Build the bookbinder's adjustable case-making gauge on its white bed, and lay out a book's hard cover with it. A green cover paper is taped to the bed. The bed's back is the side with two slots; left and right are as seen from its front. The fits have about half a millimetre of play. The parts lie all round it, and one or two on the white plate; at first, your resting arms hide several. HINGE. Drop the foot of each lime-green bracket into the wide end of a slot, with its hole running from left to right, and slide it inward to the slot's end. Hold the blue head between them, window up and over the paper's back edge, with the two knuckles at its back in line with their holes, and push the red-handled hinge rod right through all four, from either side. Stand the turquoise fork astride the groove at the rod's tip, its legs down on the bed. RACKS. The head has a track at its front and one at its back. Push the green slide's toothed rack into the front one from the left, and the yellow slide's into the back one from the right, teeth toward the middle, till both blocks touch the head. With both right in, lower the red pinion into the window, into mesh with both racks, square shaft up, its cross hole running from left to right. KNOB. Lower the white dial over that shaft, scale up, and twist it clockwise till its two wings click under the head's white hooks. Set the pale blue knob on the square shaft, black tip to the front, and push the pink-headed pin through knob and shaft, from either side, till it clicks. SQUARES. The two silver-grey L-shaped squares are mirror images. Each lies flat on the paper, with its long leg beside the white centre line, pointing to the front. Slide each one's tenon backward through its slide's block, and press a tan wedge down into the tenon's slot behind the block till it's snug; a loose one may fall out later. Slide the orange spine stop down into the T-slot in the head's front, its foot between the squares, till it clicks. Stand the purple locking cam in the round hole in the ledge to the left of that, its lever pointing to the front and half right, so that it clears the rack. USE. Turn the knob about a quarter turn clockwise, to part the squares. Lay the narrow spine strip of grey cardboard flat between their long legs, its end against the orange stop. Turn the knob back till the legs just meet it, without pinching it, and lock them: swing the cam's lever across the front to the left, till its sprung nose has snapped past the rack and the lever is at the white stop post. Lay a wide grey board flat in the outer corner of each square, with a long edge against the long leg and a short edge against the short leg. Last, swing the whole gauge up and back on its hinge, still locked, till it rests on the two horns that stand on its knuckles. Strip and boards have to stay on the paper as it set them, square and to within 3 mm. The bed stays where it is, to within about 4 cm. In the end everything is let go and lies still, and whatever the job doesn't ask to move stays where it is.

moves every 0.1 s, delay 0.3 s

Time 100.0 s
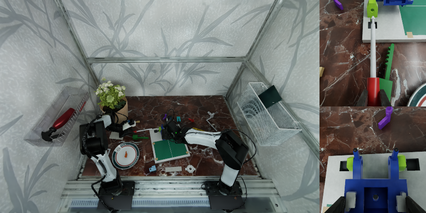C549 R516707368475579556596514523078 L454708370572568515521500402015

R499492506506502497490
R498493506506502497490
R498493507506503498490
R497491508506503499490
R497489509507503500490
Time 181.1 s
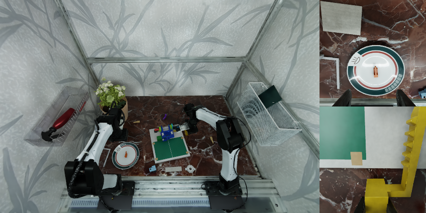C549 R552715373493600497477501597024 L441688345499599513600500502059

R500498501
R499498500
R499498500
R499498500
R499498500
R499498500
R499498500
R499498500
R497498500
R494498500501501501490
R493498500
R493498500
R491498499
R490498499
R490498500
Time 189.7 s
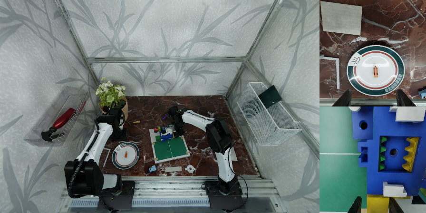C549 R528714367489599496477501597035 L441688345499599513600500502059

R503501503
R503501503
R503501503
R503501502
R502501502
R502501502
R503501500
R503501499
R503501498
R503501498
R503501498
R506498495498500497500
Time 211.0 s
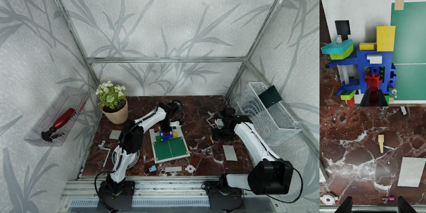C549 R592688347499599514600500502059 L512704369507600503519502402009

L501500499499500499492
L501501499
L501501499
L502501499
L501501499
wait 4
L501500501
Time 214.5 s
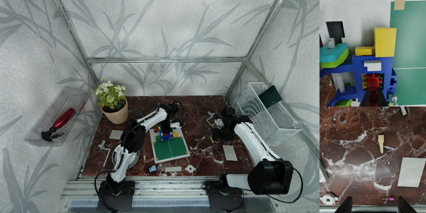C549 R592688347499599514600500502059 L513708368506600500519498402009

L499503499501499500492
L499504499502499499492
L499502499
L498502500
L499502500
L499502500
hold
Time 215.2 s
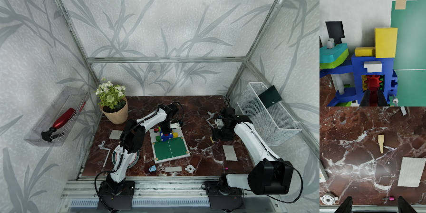C549 R592688347499599514600500502059 L512708368507600501519500402009

L499502500
L499502500
L499502500
L499502500
L499502500
L499502500
L499502500
hold
L499501500500499500514
L499501500500499500510
L499501500500499500509
L501496502
L502495503
L502495502
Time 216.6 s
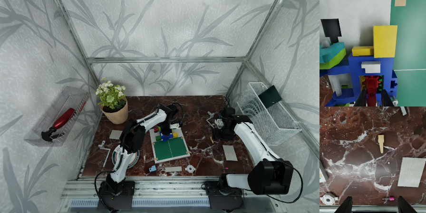C549 R592688347499599514600500502059 L512710368506600500519499402020

L502495502
L502495502
L502496502
L501496502
L500498501
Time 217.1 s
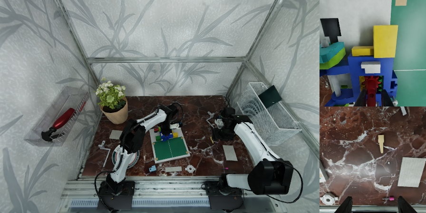C549 R592688347499599514600500502059 L512710368506600500520499402020

hold
hold
hold
R488504491501496500500 L498496497499501501500
R476508482501492501500 L496493496
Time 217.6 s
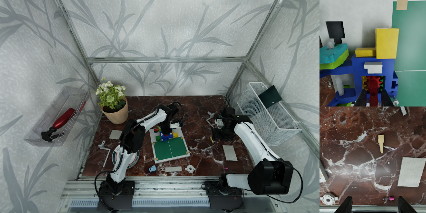C549 R592688347499599514600500502059 L512709368507600501520500402020

R460515465502483501500 L495487495498501502500
R451518452502477501500 L493482495498500502500
R445520448503472501500 L494472498500496501500
R444521449503471502500 L493468499501493500500
R443523452504471502500 L474466495502480498500
R442524454505472503500 L453464491504469497500
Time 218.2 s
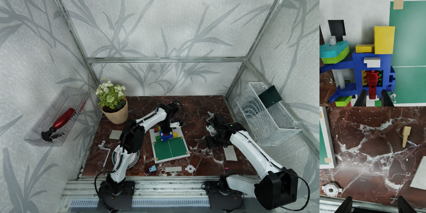C549 R578692336495599515597501524059 L512705368506600501520499402020

R447529461505475503500 L432468484504459497500
R453534467504479503500 L426472485506454496500
R474535482502488501500 L430481485506453497540
R491532493501495499500 L435489483505454498540
R501520500501500499500 L437493483504455498523
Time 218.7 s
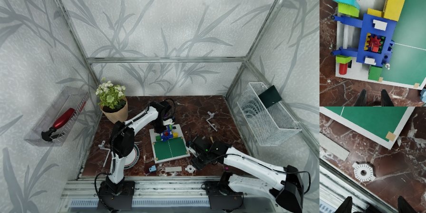C549 R554701315485598513574502567059 L497696363506600502548499412020

R504511500501501498500 L436493482504455499500
R505506501 L433492481504456499500
R506505500 L432492480504457499500
R506505500 L433493478504462499500
R506505500 L435494478503467500500
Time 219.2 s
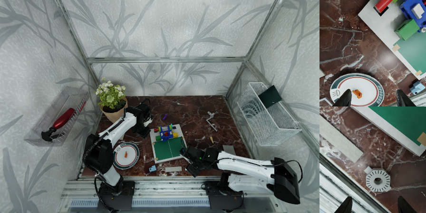C549 R549709311485598511568502574059 L470692354504600507588500453059

R506505500 L448496481502477501500
R506505500 L459498485501484501500
R505505499 L478501489500492501500
R504503500 L489502491499497501500
R502501500 L496502493
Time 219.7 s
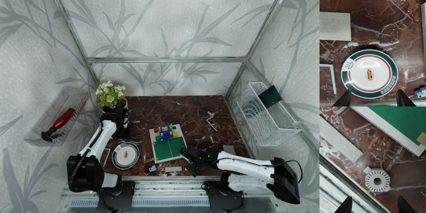C549 R549710311486598512568501573059 L445688348501599514600499497059

L498502493
L498502494
L498502494
L498501495
L498500497
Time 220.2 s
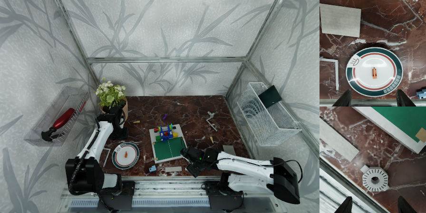C549 R551711311487598512569500573059 L441688346500599513600499503059

L498500499
hold
hold
hold
hold
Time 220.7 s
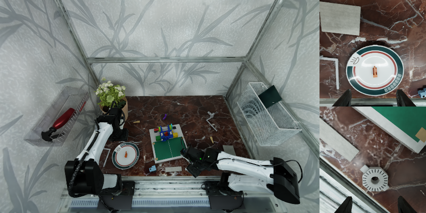C549 R551711311487598512569500573059 L441688345500599513600500502059

hold
R495505503501500502500
R491509506502501504500
R491516507501501504500
R491520507501501503500
R494521506500501501500
R495519504
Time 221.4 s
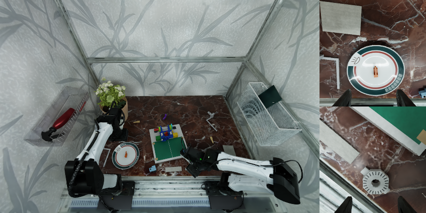C549 R550712312485598513569500573059 L441688345500599513600500502059

R497514503499500500500
R500512501499500499500
R500507500
R500505499
R499503500
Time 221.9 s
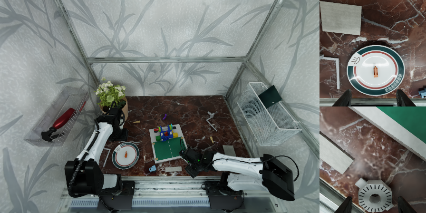C549 R550720313486598513570500572059 L441688345500599513600500502059

R499502500
R500503500
R500503499
R500502499
hold
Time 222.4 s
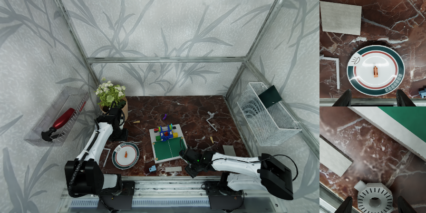C549 R550721313486598513570500572059 L441688345500599513600500502059

hold
hold
R500500500499500500460
R500500500499500500460
R500500500500500500460
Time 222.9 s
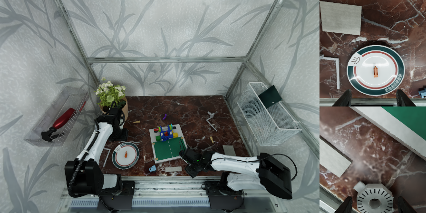C549 R550721313487598513570500572059 L441688345500599513600500502059

R500500500500499500460
R500500500500499500460
hold
hold
hold
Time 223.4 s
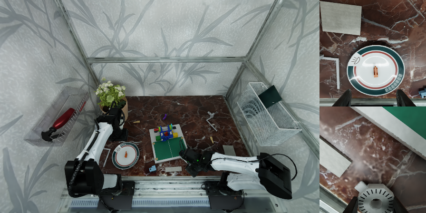C549 R550721313487598512570500572044 L441688345500599513600500502059

hold
R505492496498497497490
R510485492497494495490
R497468508497483496490
R481453526498474500490
R464451547499467502490
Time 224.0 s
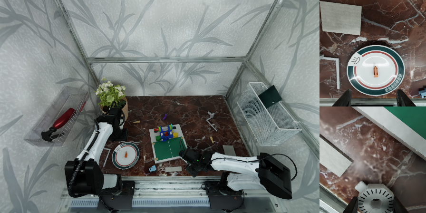C549 R551721312489599511568499573044 L441688345500599513600500502059

R459460553499462502490
R463470551497458499490
R465472549496457498490
R466470548495457499490
R467470546494458499490
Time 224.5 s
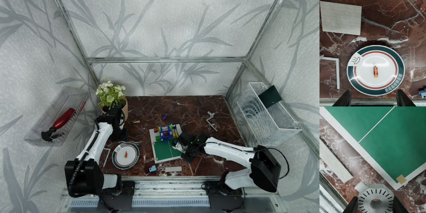C549 R539706329485599508546500589044 L441688345500599513600500502059

R466472548494462499490
R464474549495466499490
R466486544498475501490
R470498537499483502490
R484512517498490501490
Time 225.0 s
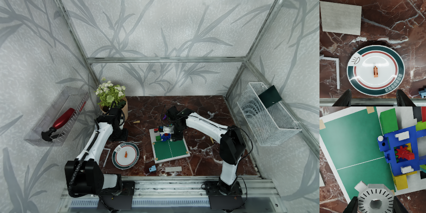C549 R519694360483599500498499600044 L441688345500599513600500502059

R491520507498495501490
R499520495496498500490
R501518492496499500490
R500510493497500500490
R499505495
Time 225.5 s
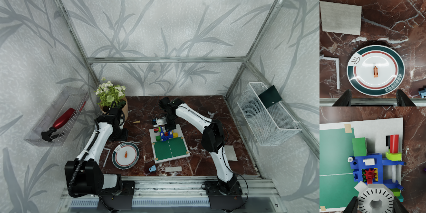C549 R512697370482598500485498599044 L441688345500599513600500502059

R498499497
R498499497
R498499496
R498499496
R499499497
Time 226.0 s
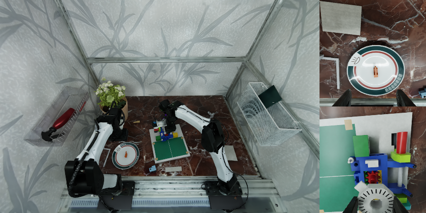C549 R512701370484599498484499599044 L441688345500599513600500502059

R499499497
R499499498
hold
hold
R499500500
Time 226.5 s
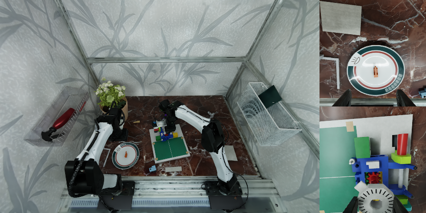C549 R512700369482598497484500599044 L441688345500599513600500502059

R498501500
R498503499
R498505498501500501490
R498506498
R498506498
R496500501
R496500501
R497500500
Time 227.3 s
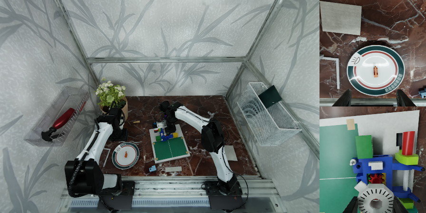C549 R513703368483599495485502599044 L441688345500599513600500502059

R499501499501499501490
R498498499
R498496499
R498496499
R498496499
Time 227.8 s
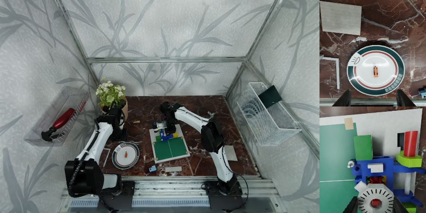C549 R513705368483598496485502599044 L441688345500599513600500502059

R498496499
R498495500
R498495499
R498495499
R499495499
R499495500
R499497500
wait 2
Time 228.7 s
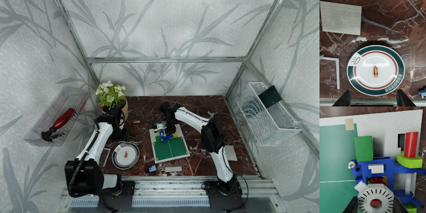C549 R512705368483598496484501599044 L441688345500599513600500502059

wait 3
R499503502
R497507504501500500490
R497511504
R497516504
R499520502
R500523501
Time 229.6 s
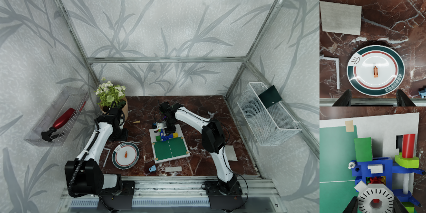C549 R511704369481598498484499599044 L441688345500599513600500502059

R502522499
R503520498498500497490
R502515499498500498490
R501510501
R501510501
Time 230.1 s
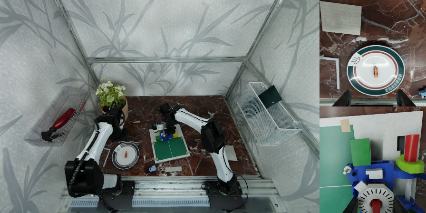C549 R512709368481598497484500599044 L441688345500599513600500502059

R501510500
R501510500
R501510500
R501510500
R501509500
R501505500
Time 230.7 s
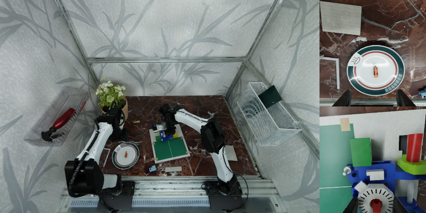C549 R512709368481598498484499599044 L441688345500599513600500502059

R501502500
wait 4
R500501502500506499490
R499501503500512500490
R499500503500517500490
R500500503500520500490
R501500502500520500490
